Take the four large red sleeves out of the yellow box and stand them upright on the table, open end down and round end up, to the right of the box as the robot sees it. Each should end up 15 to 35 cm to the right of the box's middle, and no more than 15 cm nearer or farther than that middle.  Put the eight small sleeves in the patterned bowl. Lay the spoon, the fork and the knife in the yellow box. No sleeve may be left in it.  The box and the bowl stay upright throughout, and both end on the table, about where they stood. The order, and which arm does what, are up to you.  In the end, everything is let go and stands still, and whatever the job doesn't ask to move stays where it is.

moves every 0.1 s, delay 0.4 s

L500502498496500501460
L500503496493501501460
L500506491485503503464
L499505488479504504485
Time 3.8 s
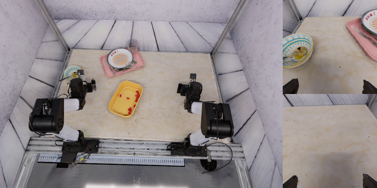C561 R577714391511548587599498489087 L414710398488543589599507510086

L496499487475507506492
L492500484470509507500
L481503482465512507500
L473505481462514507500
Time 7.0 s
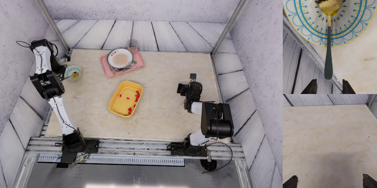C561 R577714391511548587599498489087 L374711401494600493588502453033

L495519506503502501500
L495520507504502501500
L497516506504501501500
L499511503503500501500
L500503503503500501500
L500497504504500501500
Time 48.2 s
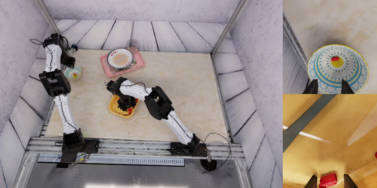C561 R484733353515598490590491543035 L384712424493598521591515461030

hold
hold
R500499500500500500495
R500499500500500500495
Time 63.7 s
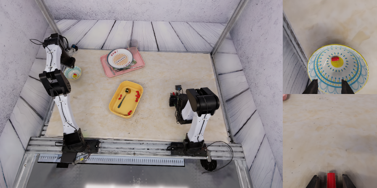C561 R557733384489545588599499512030 L384712424493598521591515461030

R502501499499501499492
R503501499499501499492
R503501499499501499494
R502501499
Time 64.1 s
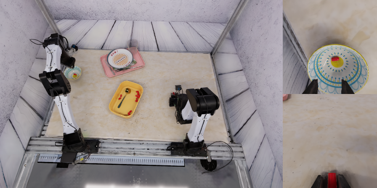C561 R556733384489545588599500513019 L384712424493598521591515461030

R502501500
R502501500
hold
hold
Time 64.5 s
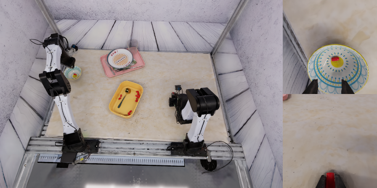C561 R556733384489546588599499513011 L384712424493598521591515461030

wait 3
R501505497496500499500
R501508495492500499500
R502515489485500498500
R502522484478500497500
R502522481474500496500
R502522478470500496500
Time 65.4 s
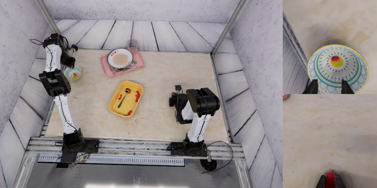C561 R557733383489547588599499513011 L384712424493598521591515461030

R503520476468500496500
R503517475467500496500
R502514474466499496500
R501510473465499496500
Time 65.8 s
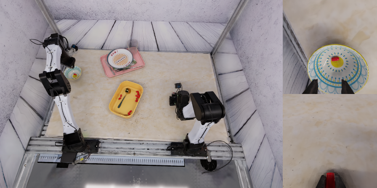C561 R557733383491558581599499512011 L384712424493598521591515461030

R501506473464499496500
R501501473463499497500
R500496476463500497500
R498491482464500497500
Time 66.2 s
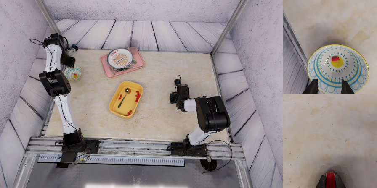C561 R558732381494576564599498512011 L384712424493598521591515461030

R497488485464500497500
R498486484464500497500
R498485485463501498500
R497485486462501497500
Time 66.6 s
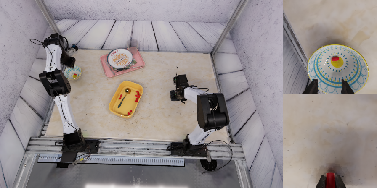C561 R559731377498594534599497513011 L384712424493598521591515461030

R496487492464501498500
R495489496467502498500
R494494498472502499500
R494497501478502500500
